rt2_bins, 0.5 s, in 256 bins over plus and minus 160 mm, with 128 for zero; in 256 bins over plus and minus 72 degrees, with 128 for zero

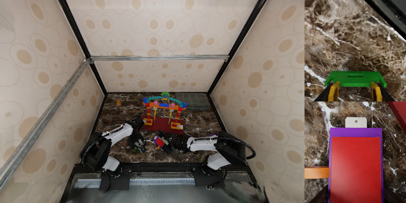R 171 -39 17, 32 39 -86, 78 -63 0, 67. L 159 171 52, -16 -13 -98, -62 79 0, 57. Camera -126 71 897, 65 -2 -76, -2 -100 0

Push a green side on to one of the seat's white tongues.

0 128 132 134 127 130 158 108 139 124 134 127 126 164 132
